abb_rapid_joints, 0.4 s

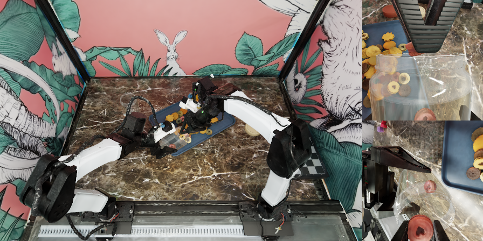R joints 35 103 90 -61 -38 13, 265 0 186, -17 63 -76, 39 -66 -64, 28. L joints -26 77 36 -3 38 30, 249 58 128, 21 -82 -53, -96 -26 2, 82. Camera -139 8 871, 55 1 -83, 0 -100 -2
T_ROB_R: MoveAbsJ [34.8,102.7,89.9,-60.7,-37.6,12.7], vmax, fine, tool0;
T_ROB_R: g_MoveTo 27.8;
T_ROB_L: MoveAbsJ [-26.3,76.8,36.5,-2.7,38.1,29.6], vmax, fine, tool0;
T_ROB_L: g_MoveTo 82.3;

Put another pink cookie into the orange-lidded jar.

T_ROB_R: MoveAbsJ [37.1,103.2,86.3,-55.1,-36.3,16.9], vmax, fine, tool0;
T_ROB_R: g_MoveTo 25.2;
T_ROB_L: g_MoveTo 41.3;
